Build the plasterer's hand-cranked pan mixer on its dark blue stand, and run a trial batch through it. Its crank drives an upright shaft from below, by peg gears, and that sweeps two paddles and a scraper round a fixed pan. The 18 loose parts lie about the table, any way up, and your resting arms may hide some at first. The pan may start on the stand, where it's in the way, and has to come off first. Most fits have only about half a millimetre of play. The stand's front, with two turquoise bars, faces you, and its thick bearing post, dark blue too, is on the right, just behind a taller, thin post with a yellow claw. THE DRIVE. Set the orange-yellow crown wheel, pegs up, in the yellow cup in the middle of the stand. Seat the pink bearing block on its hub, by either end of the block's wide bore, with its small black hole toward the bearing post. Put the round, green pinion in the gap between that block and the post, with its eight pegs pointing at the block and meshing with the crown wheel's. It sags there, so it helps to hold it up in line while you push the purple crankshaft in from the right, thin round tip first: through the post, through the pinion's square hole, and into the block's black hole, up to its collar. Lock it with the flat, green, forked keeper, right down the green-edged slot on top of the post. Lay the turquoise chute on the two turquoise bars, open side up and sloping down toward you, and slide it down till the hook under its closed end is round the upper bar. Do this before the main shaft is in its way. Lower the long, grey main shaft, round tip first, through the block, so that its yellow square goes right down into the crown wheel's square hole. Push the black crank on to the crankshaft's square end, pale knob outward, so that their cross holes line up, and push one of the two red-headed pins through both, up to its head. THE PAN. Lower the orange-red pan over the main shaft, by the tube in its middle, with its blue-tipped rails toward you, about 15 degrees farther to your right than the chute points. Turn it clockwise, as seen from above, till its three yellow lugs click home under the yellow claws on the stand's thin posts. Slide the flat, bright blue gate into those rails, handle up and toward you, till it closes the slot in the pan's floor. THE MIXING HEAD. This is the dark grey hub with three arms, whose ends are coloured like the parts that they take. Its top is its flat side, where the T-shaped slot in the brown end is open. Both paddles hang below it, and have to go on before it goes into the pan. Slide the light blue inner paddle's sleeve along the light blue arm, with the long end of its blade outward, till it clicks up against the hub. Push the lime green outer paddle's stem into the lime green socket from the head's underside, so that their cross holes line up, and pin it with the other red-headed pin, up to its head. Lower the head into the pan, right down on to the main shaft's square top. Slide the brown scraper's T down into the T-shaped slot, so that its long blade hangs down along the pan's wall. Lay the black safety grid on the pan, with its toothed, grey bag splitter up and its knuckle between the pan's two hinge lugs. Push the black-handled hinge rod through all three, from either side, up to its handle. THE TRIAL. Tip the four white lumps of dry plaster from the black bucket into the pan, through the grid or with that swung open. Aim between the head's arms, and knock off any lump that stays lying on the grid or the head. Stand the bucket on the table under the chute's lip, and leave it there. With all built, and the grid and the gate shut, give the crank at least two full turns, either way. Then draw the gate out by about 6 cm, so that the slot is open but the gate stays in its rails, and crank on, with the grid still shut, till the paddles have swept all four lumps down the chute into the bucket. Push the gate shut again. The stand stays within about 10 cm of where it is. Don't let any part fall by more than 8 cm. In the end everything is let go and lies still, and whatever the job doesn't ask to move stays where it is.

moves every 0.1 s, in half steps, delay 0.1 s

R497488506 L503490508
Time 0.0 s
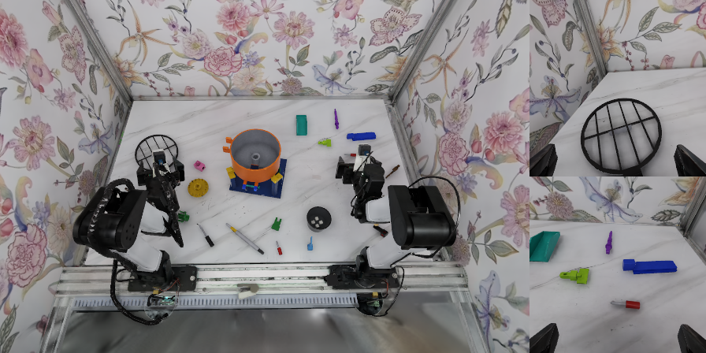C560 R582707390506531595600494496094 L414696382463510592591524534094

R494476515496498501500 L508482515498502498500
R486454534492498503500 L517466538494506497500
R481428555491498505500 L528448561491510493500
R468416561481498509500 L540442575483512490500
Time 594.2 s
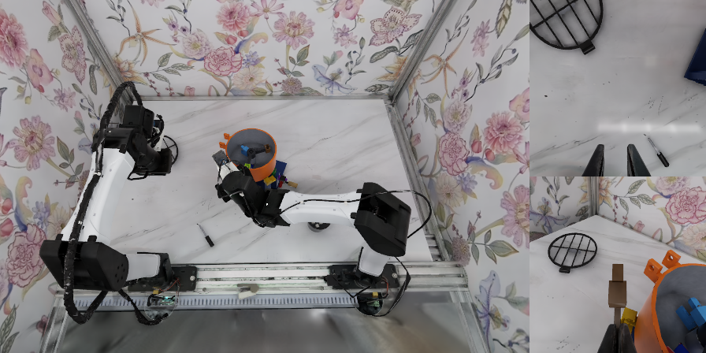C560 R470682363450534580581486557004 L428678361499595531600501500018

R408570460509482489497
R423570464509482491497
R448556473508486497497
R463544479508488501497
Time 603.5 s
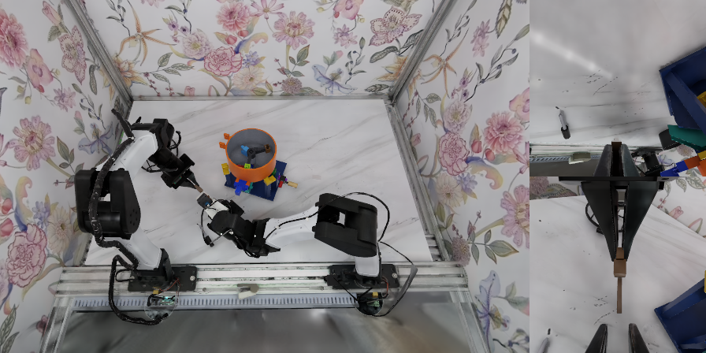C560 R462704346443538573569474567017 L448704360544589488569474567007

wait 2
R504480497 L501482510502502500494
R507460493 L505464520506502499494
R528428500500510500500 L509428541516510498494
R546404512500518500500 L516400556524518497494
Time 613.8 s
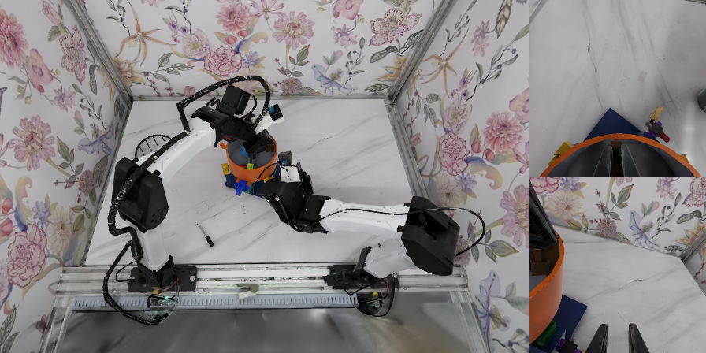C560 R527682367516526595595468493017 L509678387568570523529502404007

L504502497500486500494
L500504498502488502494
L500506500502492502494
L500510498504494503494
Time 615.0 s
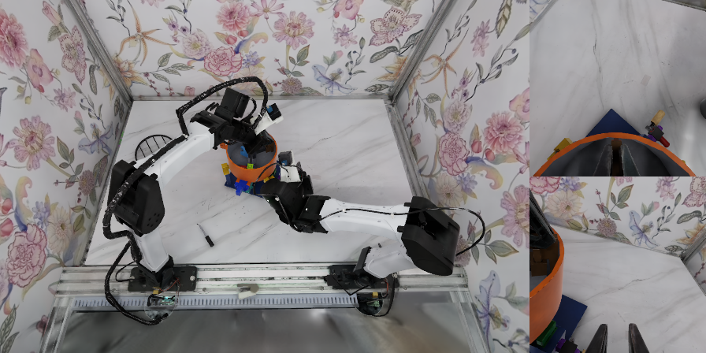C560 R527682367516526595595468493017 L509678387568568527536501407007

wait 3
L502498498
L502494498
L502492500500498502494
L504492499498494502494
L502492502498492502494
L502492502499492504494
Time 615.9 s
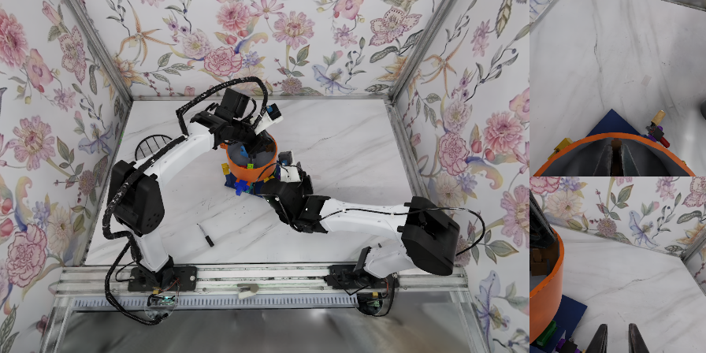C560 R527682367516526595595468493017 L509678387568568528536501407007

L502492502500494502494
L502492502
L502492500
L502492500
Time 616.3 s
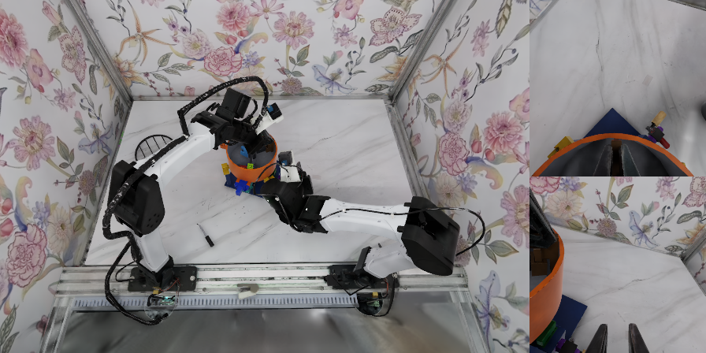C560 R527682367516526595595468493017 L509678388567569529539501408007

L502492500
L500492500
L500492500
L500492500
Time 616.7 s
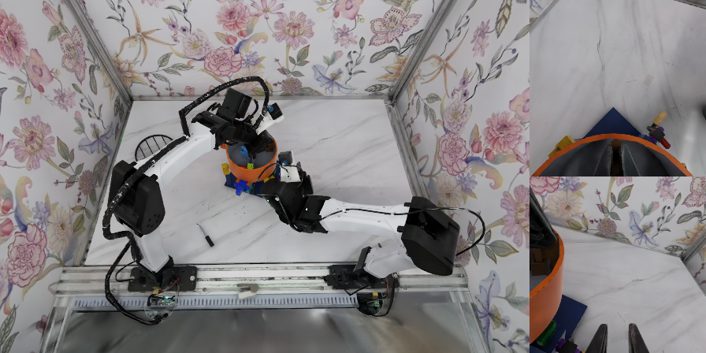C560 R527682367516526595595468493017 L509678388566569530540502408007

L500492500
L502494500
L502494500
L500494500
L502494500
L502494500
L500494500
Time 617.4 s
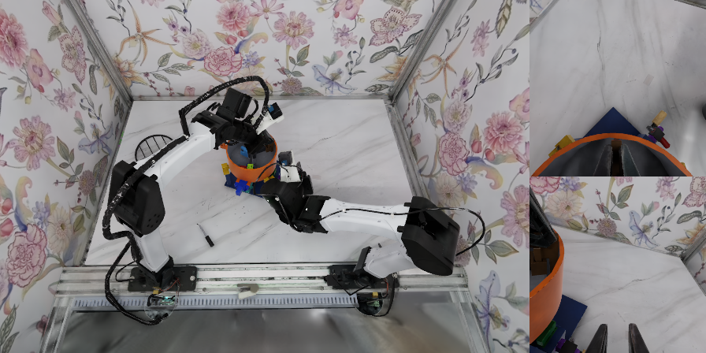C560 R527682367516526595595468493017 L509678388566569530540501408007

L500494500
L500496500
L500496500
L500496500
L500496500
L502496500
L500496500
L500496500
L500496500
L500496500
L498498502
L495498505500498500494
L495500505
L498502502
L498506502
L498508502
L498510502
L498512502
L500514500
L504518497500502500494
L502520498
L500522500
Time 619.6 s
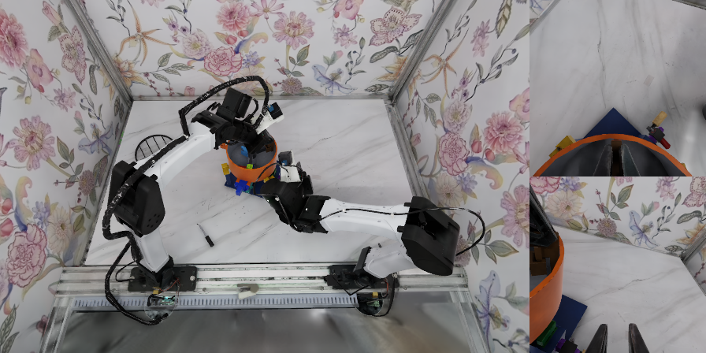C560 R527682367516526595595468493017 L509678388566569530540502408007

L500522500
L500522500
L500524500
L500524500
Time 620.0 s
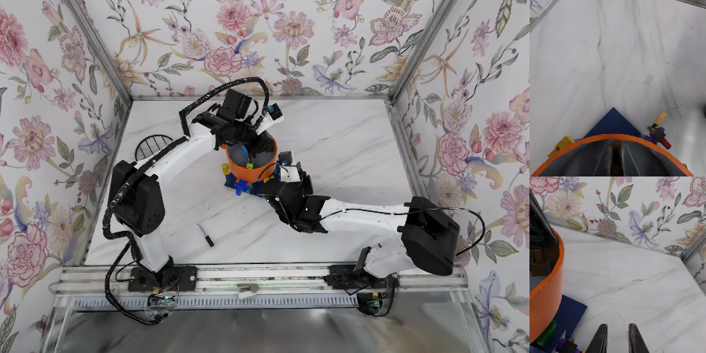C560 R527682367516526595595468493017 L509679388566569530540502408007

L500526498
L500528498
L502528498
L502526498
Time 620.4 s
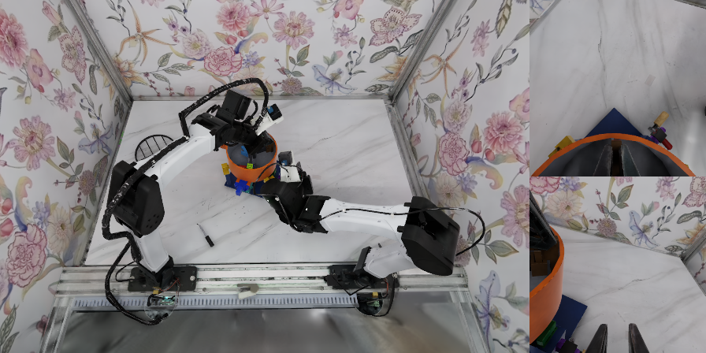C560 R527682367516526595595468493017 L509679388566569530540502408007

L502524498
L502522498
L502522498
L502518498
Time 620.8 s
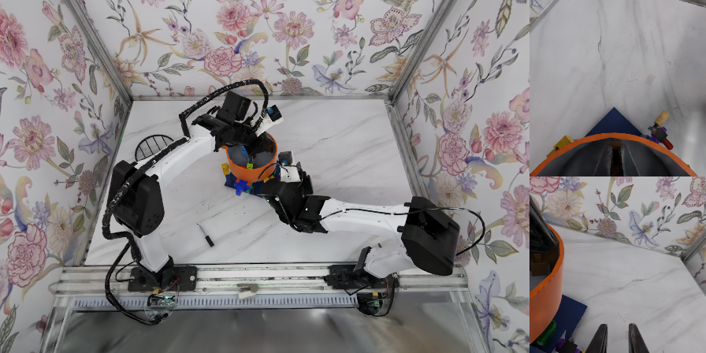C560 R527682367516526595595468493017 L508680388566569530540502408007

L502514498
L502510498
L502510498
L502510498
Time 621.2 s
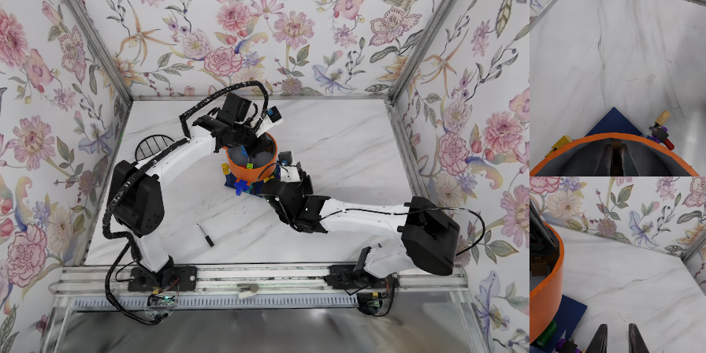C560 R527682367516526595595468493017 L508681388566569531540502408007

L502508498
L500500500500500500494
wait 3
L498504500
L494508503
L494506503500500500514
L496504501500500500510
L496504501500500500508
L496500501
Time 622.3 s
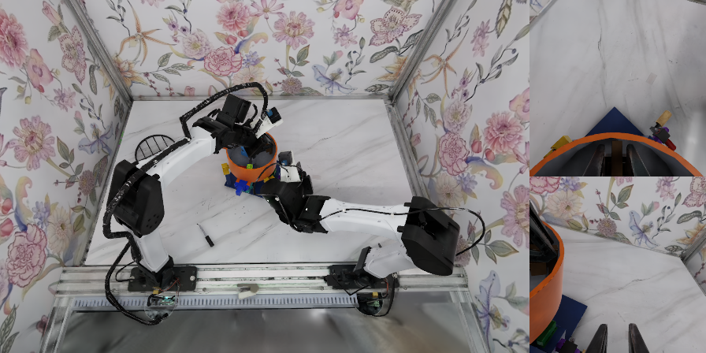C560 R527682367516526595595468493017 L508682388566568531540502408017

L496498501
L496498501
L487482496
L479468493
L472452486
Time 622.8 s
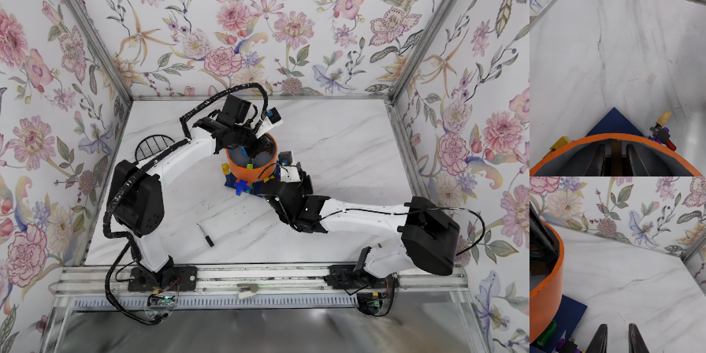C560 R527682367516526595595468493017 L508682388567568530540502408017

L463434483
L461414483
L463404483
L467412482
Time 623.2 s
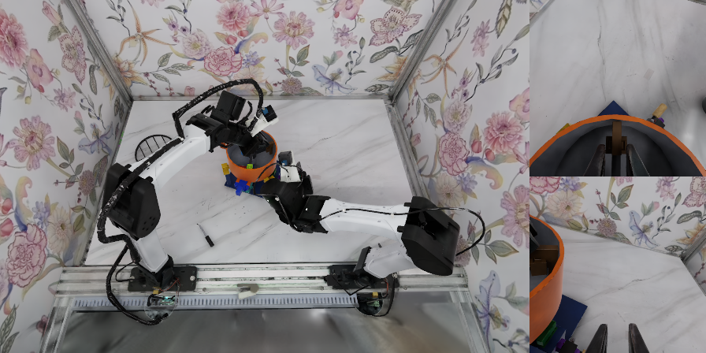C560 R527682367516526595595468493017 L505679386566569529540501408017

L467426480
L473448481
L480464485
L486472488
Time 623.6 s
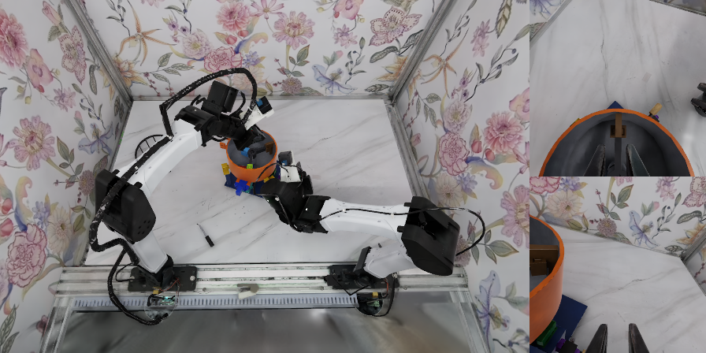C560 R527682367516526595595468493017 L502670385567568530540502408017

L489472491
L489470493
L489468495
L491470495
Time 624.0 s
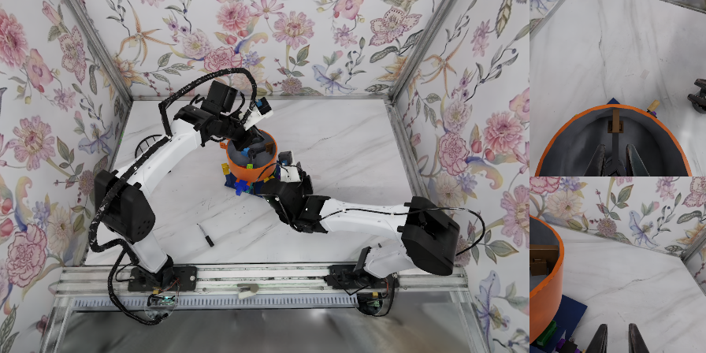C560 R527682367516526595595468493017 L501669384566569529540501408017

L496478497
L497490496
hold
L500506502
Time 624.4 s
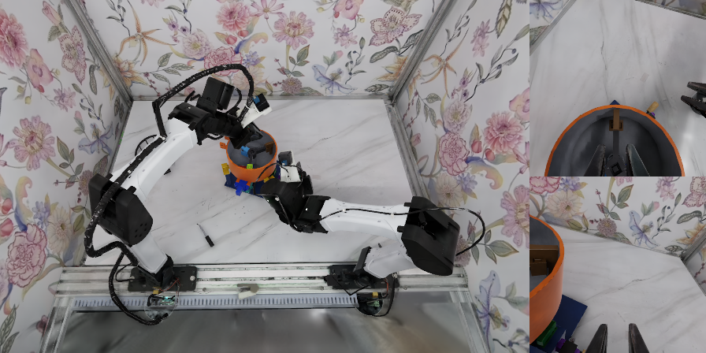C560 R527682367516526595595468493017 L500665384567568531540502408017

L500506502
L501504504
L501504504
L501504504
L502504502
L502504502
L502504502
L502504502
L502504502
L502504502
L502504502
L502504502
L502504502
L502504502
L491488505496496503530
L481472509494492503530
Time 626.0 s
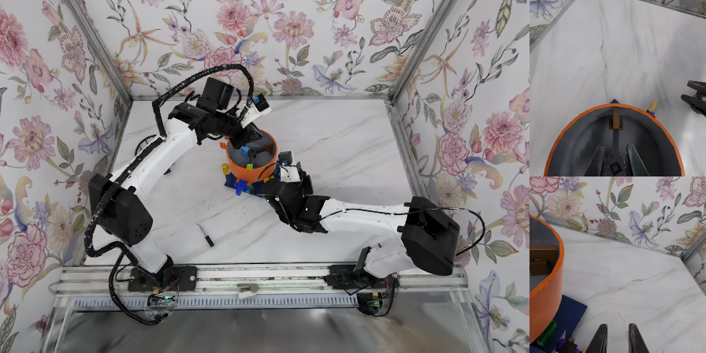C560 R527682367516526595595468493017 L500665384567568530540502408023

L441474528485474506516
L401490545473456512500
L368526558460438515500
L353558562450426519500
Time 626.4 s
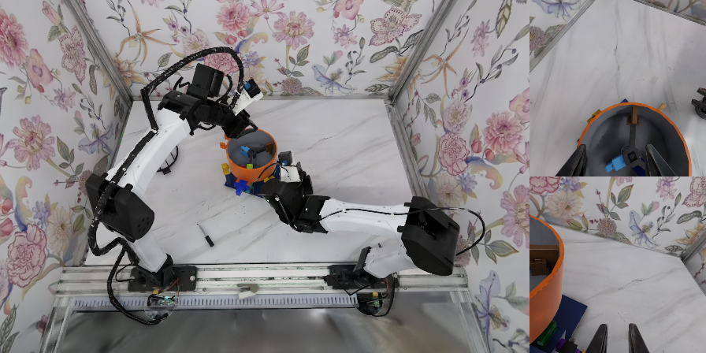C560 R527682367516526595595468493017 L492658390563569536550500414046

L347582550446420519500
L345588545448418517500
L343588535452418516500
L343584531456416516500
